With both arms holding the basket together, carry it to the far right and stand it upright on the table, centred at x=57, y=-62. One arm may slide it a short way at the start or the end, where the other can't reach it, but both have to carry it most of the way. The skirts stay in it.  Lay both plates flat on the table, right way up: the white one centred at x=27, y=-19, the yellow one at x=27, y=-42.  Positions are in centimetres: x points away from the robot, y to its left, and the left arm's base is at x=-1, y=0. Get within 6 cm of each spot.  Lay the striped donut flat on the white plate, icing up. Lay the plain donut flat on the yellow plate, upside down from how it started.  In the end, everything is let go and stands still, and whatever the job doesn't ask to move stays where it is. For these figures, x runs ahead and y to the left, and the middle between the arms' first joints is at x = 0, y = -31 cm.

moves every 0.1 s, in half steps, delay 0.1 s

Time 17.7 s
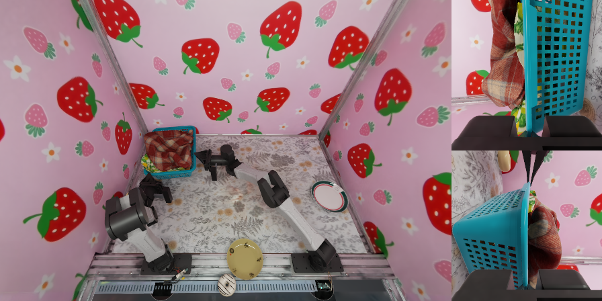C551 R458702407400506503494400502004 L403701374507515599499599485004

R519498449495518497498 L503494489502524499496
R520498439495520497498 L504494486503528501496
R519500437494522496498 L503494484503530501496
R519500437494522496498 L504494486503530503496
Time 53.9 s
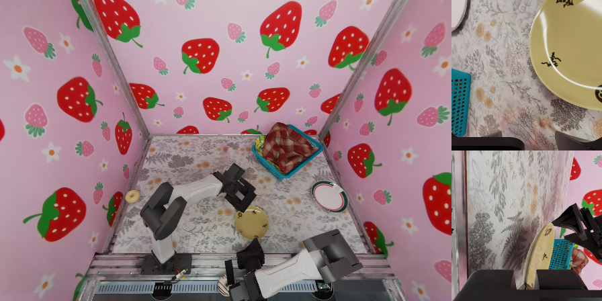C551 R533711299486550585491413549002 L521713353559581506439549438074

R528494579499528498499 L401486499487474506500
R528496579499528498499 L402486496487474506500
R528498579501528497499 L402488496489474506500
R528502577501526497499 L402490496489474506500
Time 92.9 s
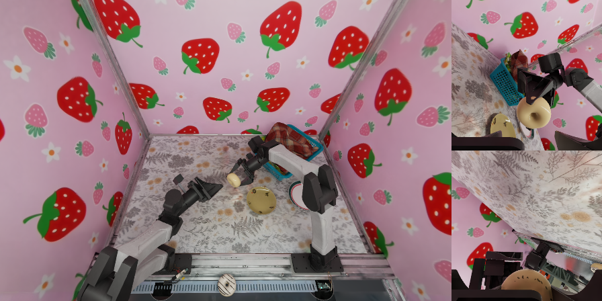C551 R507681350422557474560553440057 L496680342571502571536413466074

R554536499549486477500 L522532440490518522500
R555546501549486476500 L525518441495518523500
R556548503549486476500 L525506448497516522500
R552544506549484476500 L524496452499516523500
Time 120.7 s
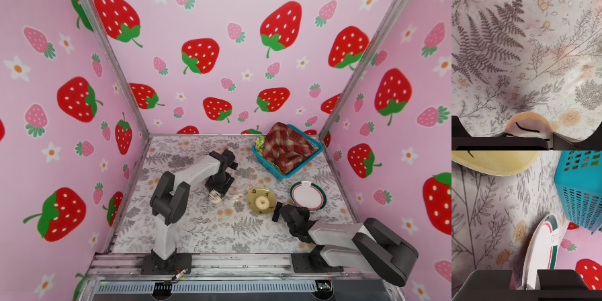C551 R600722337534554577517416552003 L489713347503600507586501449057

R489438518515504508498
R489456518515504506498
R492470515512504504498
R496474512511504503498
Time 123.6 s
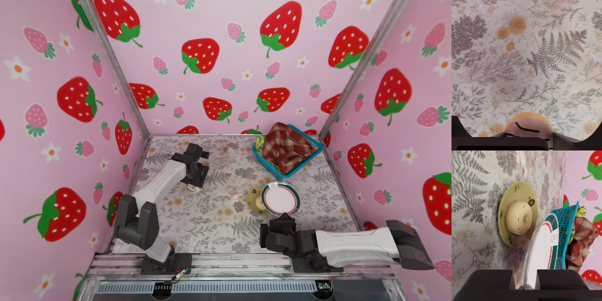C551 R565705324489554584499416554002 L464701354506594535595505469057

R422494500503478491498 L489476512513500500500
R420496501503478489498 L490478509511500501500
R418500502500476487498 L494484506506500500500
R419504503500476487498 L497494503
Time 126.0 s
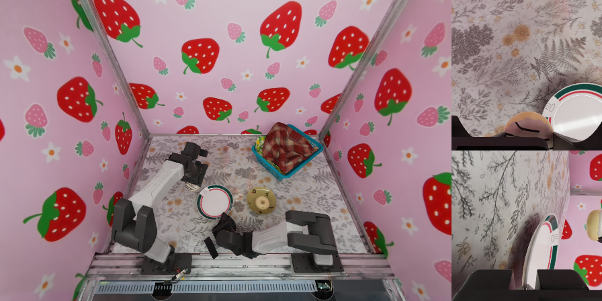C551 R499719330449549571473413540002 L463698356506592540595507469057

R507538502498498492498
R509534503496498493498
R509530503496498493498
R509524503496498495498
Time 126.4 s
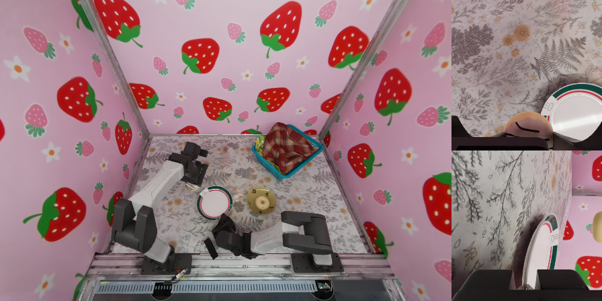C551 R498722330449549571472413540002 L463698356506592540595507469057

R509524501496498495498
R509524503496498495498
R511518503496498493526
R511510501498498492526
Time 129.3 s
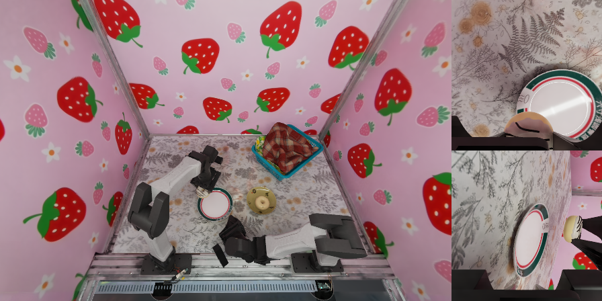C551 R509711322449552569471414543029 L476706349504598520590505457057

R535430497490516533500 L566544470482512502500
R522456497492514526500 L546532474487508500500
R509484497494510515500 L538532481489506499500
R506506498497506505500 L533534485491504499500
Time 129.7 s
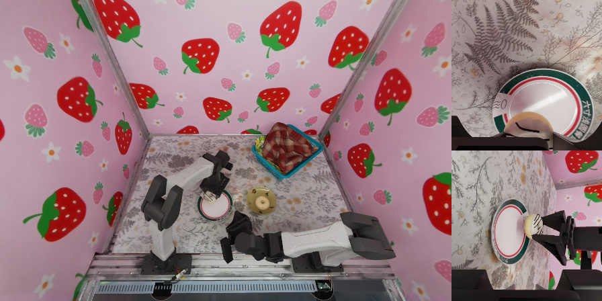C551 R513699321445547570487413548029 L483712346502599511587503451057

R503508497 L531534486491504499500
R501508497 L525534487
R499504498 L520530491
R499504498 L515530489
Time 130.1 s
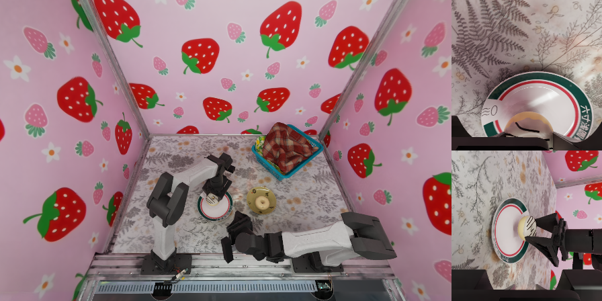C551 R513700321446547570487413548029 L486716345502600507586502450057

R499504498 L509530482
R499504498 L505534477
R499506498 L503536476
R500506500 L503536476
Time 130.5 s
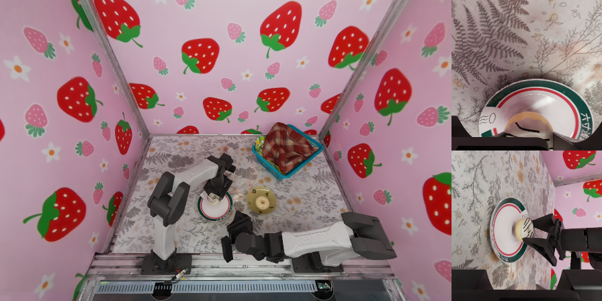C551 R514699321446546571490413549029 L487719347504600509587501450057

R500508500 L503536476
R499506498 L505532475
R500504500 L503526476
L503522476
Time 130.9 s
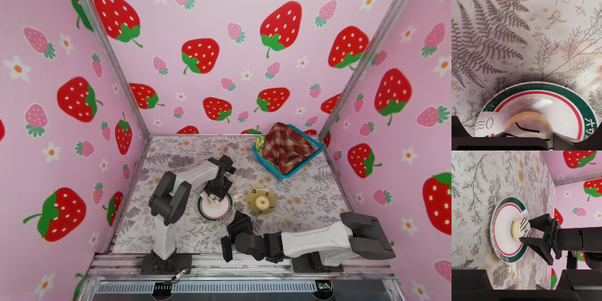C551 R514700321447546571490413549029 L487721347503600509587501450057

L505520477
L505518477
L503518478496502501518
L503518478496502501518
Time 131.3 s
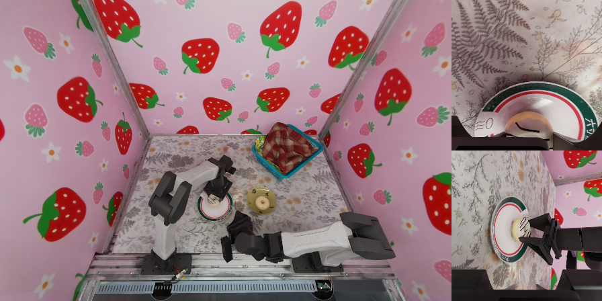C551 R514700321447546571489413549029 L487722346503600509586501450060

L502514480496502501510
L503506491
L503502497
hold
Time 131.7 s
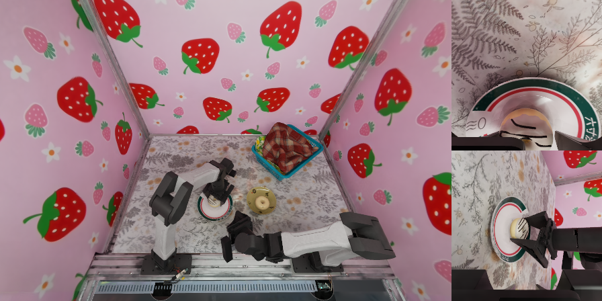C551 R514700321447546571489413549029 L487724344503600507586501449073

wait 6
L497488499
L497476499
L497456497
L500436500
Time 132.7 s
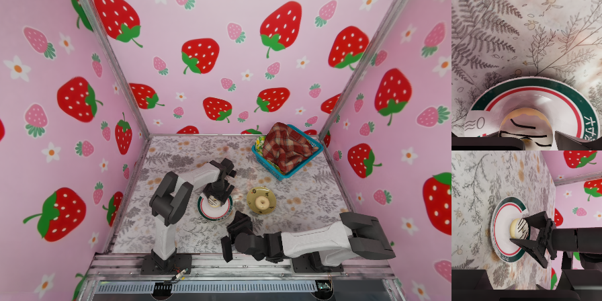C551 R514700321447546571489413549029 L487724343502600505586501449073

L508414510507500496500
L513398519512500492500
L513388519513498489500
L512386517514498491500
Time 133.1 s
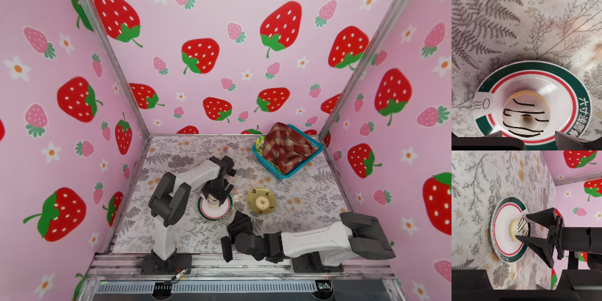C551 R514700321447546571489413549029 L486716341499600501586501449073

L510388518514500491500
L510390518514500491500
L510416518514500491500
L508442516514500491500
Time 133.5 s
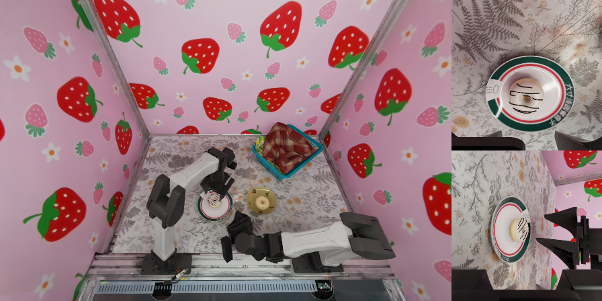C551 R514700321447546571489413549029 L486704341499600501586501449073

L503460509512500492500
L502464506509500495500
L502464506509500495500
L502464506511500494500
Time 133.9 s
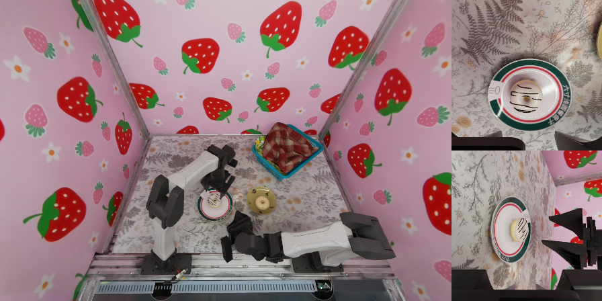C551 R514700321447546571489413549029 L487701342501600503586501449073

L502468508511500494500
L502476506507500496500
L499490504
hold
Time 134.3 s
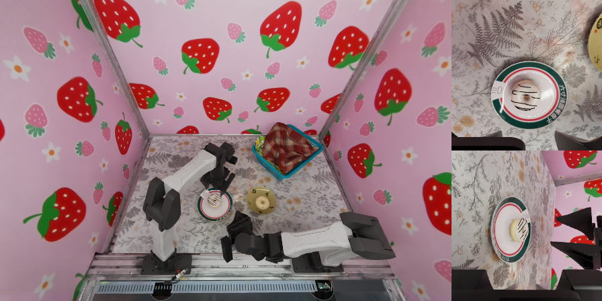C551 R514700321447546571489413549029 L488697343504600508586501449073

L497504499
L497504499
L497504499
L497504499
L497504499
L497504499
L497504499
L497504499
L497504499
L497504499
L497504499
L497504499
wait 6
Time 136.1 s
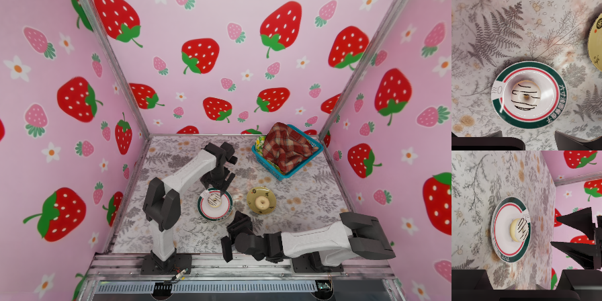C551 R514700321447546571489413549029 L487697343504600507586501449073

hold
hold
hold
hold
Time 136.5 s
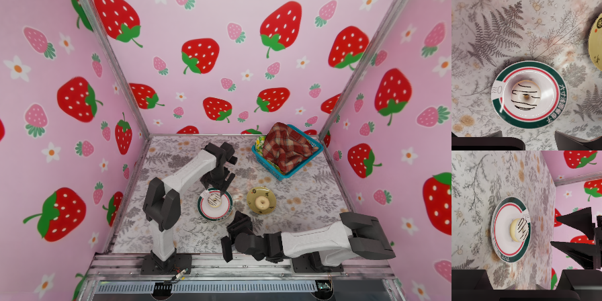C551 R514700321447546571489413549029 L487697343504600507586501449073

done
